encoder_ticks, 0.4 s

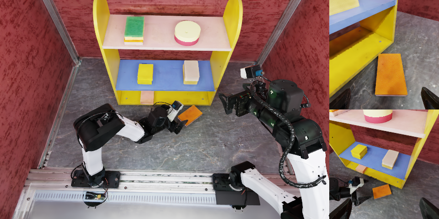R joints 21 46 79 -57 -4 -1, 210 -209 401, 82 38 -42, 42 -91 0, 90. L joints -52 105 39 43 -4 -1, 294 -55 91, 62 -68 -39, -75 -66 -2, 91. Camera -191 22 923, 53 -1 -85, 2 -100 2
2292,2573,2943,1400,2005,2042,90,1462,3244,2493,2541,2003,2039,91

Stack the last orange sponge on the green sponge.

2292,2573,2943,1400,2005,2042,91,1457,3290,2490,2583,2017,2044,91
